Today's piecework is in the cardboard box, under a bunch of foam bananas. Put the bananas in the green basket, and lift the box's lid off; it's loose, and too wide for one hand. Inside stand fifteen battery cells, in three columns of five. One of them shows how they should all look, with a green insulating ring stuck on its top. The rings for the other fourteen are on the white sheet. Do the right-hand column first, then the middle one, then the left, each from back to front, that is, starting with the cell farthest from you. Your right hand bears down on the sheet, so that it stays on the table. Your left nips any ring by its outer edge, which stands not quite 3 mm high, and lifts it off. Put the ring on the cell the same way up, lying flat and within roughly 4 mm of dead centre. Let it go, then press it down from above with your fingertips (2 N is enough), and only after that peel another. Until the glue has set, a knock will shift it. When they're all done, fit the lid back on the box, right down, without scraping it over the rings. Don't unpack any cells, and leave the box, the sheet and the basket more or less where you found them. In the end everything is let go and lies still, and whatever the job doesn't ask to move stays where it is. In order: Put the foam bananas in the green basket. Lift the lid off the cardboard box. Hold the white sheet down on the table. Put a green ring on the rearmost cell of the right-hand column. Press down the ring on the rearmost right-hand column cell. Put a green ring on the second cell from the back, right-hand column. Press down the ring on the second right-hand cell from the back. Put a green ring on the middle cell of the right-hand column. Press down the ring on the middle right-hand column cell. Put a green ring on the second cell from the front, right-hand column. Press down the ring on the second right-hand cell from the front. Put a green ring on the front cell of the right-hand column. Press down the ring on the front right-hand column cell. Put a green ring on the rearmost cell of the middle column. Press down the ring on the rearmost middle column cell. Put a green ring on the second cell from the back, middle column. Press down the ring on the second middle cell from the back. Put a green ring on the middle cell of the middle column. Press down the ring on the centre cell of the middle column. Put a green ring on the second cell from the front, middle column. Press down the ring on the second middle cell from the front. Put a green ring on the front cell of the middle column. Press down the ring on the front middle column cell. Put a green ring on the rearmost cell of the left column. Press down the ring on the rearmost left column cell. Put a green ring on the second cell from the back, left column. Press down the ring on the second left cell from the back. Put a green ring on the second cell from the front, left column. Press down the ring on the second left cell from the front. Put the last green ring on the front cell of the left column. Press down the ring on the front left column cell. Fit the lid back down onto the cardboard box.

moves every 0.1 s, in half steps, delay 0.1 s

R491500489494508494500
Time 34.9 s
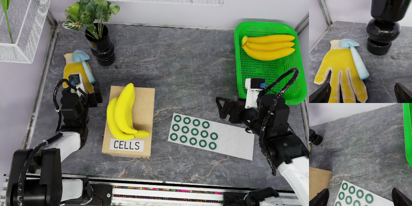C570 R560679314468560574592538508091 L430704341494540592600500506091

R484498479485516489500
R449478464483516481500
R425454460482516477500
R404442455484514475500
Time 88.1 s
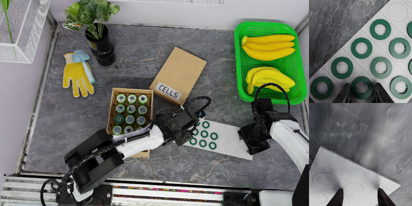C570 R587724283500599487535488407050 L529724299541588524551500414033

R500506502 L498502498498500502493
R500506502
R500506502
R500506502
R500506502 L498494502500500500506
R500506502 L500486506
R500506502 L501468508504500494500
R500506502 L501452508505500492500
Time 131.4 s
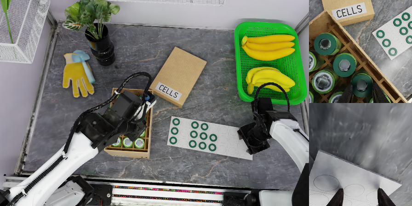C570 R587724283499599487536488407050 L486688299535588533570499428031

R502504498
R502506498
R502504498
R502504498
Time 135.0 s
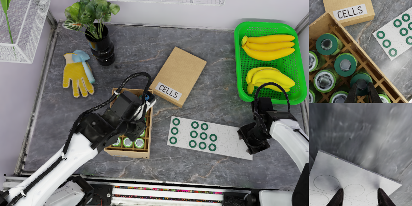C570 R587724283499599487536488407050 L486687299535587534570499429017

R502504498 L498510496
R500504498 L498510496
R502504498 L502488498502502498500
R502504498 L504468502507502491500
R502504498 L504448500513502487500
R502504498 L504428500519500483500
R502504498 L500412500517488485521
R502504498 L498404502513476487521
R502504498 L552418496509458485512
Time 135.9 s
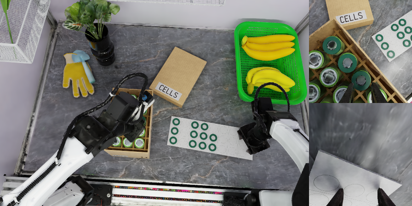C570 R587724283499599487536488407050 L486681299537584538572499431037

R502504498 L605436484507444481500
R502504498 L650472466502438480500
R500504498 L660492468498432476500
R502504498 L631532482500424470500
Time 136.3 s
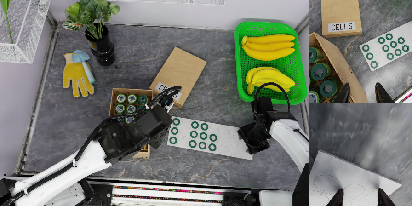C570 R587724283499599487536488407050 L505679292533584542581498441037

R502506498 L606562496501420466500
R500504498 L553592508500424470500
R502504498 L517610515500434476500
R502504498 L493606515499448484500
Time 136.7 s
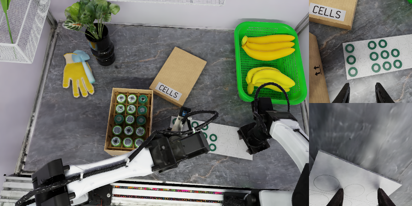C570 R587724283499599487536488407050 L520695287523585548595491469037

R502504498 L491592515501458490500
R500504498 L501568514504472496500
R502504498 L501558512502484504500
R502504498 L503540510502492506500
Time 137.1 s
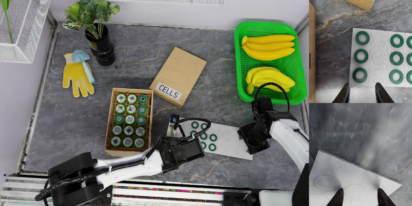C570 R587724283499599487536488407050 L516716287512587548599493488037

R500504498 L503526508503496508500
R502504498 L503508508504496504500
R502504498 L503496508506496502500
R502504498 L505486510506496500500
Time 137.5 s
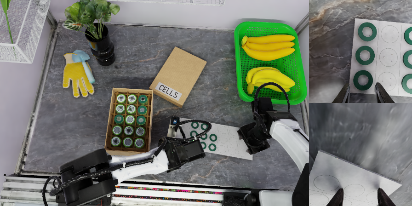C570 R587724283499599487536488407050 L516721287508588547599497489037

R502504498 L505484510508496499500
R500504498 L505484510506498500500
R500504498 L505484510506498500500
R502504498 L505484508506498498500
